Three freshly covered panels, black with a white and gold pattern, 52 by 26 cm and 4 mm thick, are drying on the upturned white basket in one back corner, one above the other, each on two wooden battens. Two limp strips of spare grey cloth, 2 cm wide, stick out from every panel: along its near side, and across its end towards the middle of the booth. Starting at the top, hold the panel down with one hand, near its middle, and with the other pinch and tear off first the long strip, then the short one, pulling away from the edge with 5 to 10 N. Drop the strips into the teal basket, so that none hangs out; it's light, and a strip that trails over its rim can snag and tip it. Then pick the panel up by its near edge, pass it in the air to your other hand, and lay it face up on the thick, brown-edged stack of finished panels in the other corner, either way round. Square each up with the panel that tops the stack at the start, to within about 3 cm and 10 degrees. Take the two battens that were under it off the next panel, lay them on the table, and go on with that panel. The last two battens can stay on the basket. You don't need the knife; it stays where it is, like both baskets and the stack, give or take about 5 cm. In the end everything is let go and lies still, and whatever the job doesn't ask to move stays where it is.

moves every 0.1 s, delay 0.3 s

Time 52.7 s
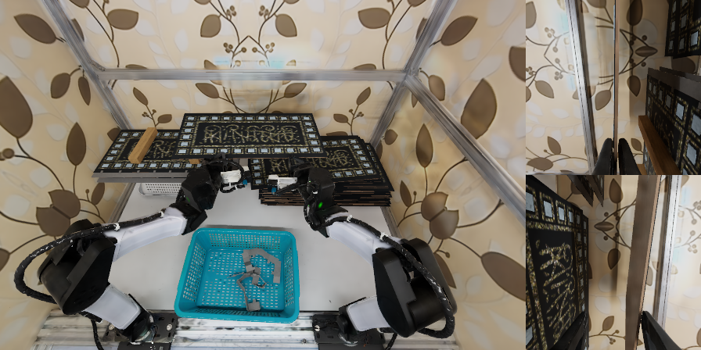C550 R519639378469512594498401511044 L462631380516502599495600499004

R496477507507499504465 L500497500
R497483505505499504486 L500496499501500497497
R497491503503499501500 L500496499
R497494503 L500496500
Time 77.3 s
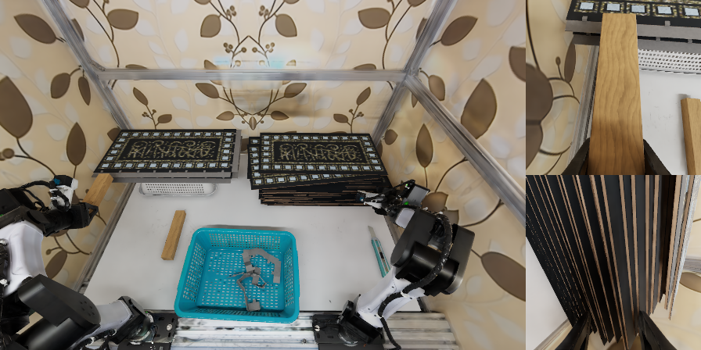C550 R608679372503558581515419557042 L360652336497573568600498506036

R525459515515505489500 L492565512509505506490
R517469511512504492500 L490552514509504506490
R510477508509502494500 L488539515510504507490
R507482506507501495500 L487521517511504508490
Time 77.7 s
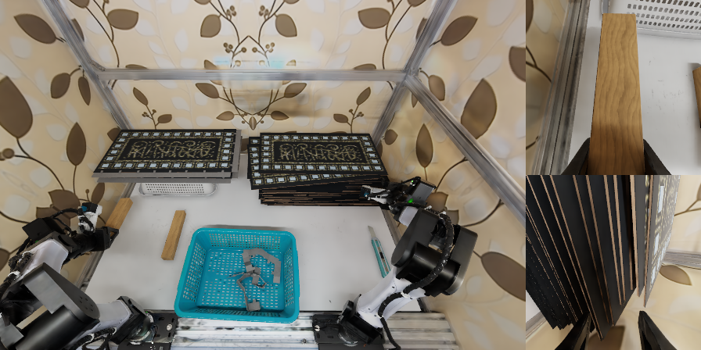C550 R613672376508551586511414550042 L365679331504576564600493502036

R505485505506501496500 L488514516510503507490
R503489503504500497500 L492507513508503505490
R502493502502500498500 L495504511507503503490
R500496501 L498501508505503502490
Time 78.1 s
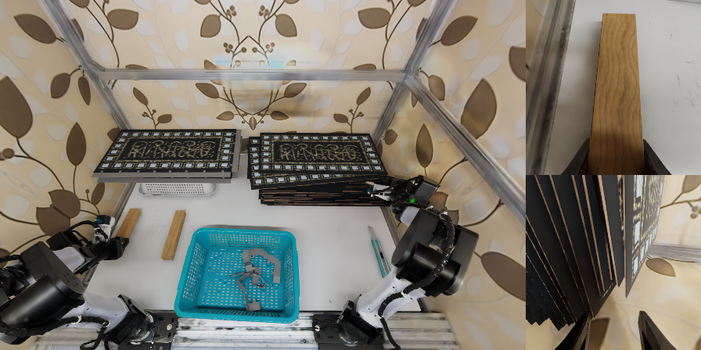C550 R615668377512545588508411545042 L364696331503575566600495502036

R500497500 L500501506504503501490
L501500505503503500490
L502501504503503499490
L503502503502504498490
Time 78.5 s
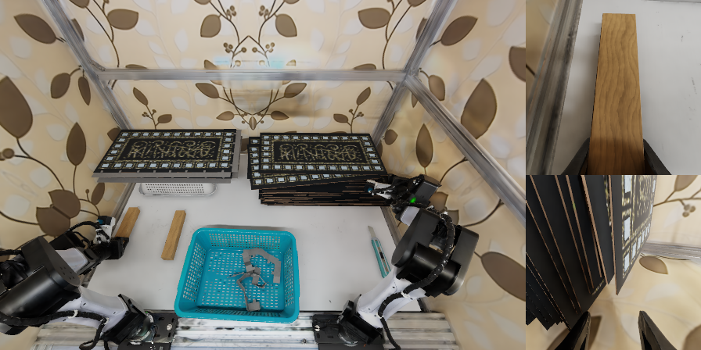C550 R616666378513543589507410542042 L362697333499573569600499502036

L503502503502503498490
L503501502502503499490
L501498503
L500498502
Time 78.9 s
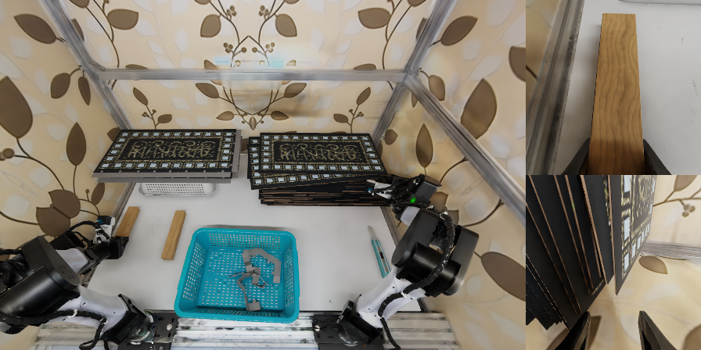C550 R616666378513543589507410542042 L362697334500572569600499501036

R499502499
R499502499
hold
hold
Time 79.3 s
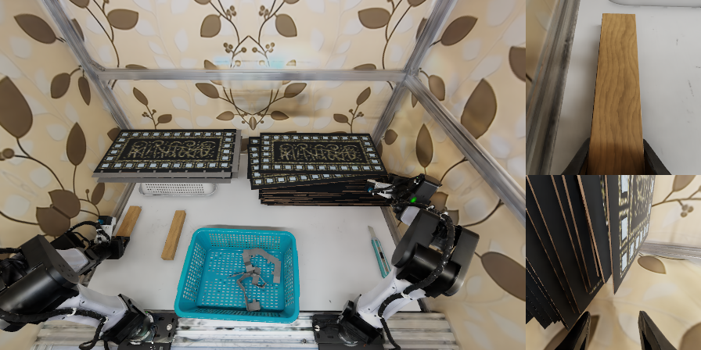C550 R616665378513542590506409542042 L362697334502571571600499499036

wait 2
R500501501
R501502503
R502503507500498500500
R504504511
R505508515500496501494
R505517516498496502494
